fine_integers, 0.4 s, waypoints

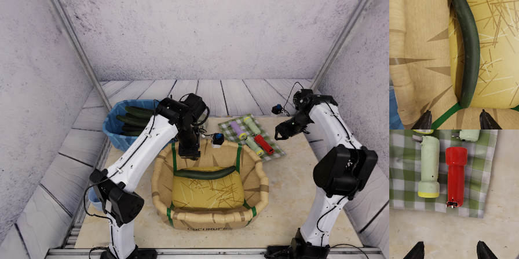R 437 -346 175, 23 11 -97, 42 -91 -1, 48. L 305 53 252, 11 -25 -96, -99 5 -13, 45. Camera -70 61 803, 66 -1 -75, -3 -100 -1
43718,-34551,17504,-29843,-6621,-3798,4817,30540,5321,25206,20721,-22063,3986,4453

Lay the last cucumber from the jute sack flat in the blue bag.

43726,-34545,17505,-29842,-6626,-3806,4791,28769,1706,13497,21090,-21887,1333,4429
